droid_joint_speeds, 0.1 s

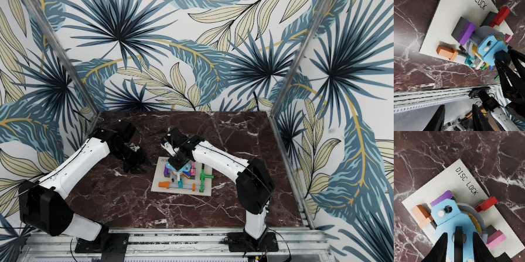R joints 46 106 87 -48 0 -4, 306 14 130, 26 30 -92, 75 -66 0, 32. L joints -20 87 76 -72 32 -49, 243 126 178, -9 -53 -84, 48 -76 43, 32. Camera -113 -65 890, 62 -1 -79, -1 -100 1

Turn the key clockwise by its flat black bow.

[0.00, 0.00, 0.01, -0.01, 0.00, 0.00, 0.65, -0.01, -0.01, 0.00, 0.02, -0.01, 0.02, 0.65]
